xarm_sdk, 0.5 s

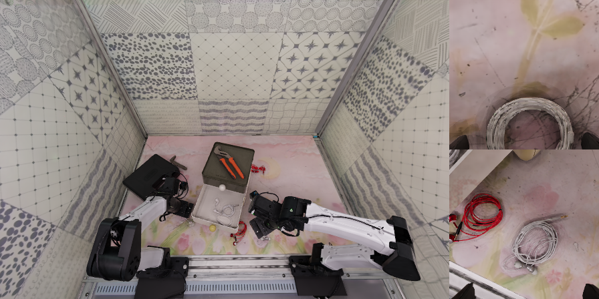R 135 -98 139, 27 11 -96, 50 -87 4, 85. L 237 267 19, 25 -9 -96, -28 -96 1, 89. Camera -101 57 878, 64 0 -77, -1 -100 0
right.set_servo_cartesian([134.7, -97.7, 139.1, 177.7, -16.6, 30.5])
right.set_gripper_position(778)
left.set_servo_cartesian([237.3, 267.4, 18.9, 179.2, -15.4, -16.1])
left.set_gripper_position(817)

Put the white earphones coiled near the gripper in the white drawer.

right.set_servo_cartesian([132.9, -115.4, 74.5, 180.1, -21.5, 8.2])
right.set_gripper_position(809)
left.set_servo_cartesian([238.3, 265.4, 15.4, 178.9, -15.4, -16.5])
left.set_gripper_position(827)
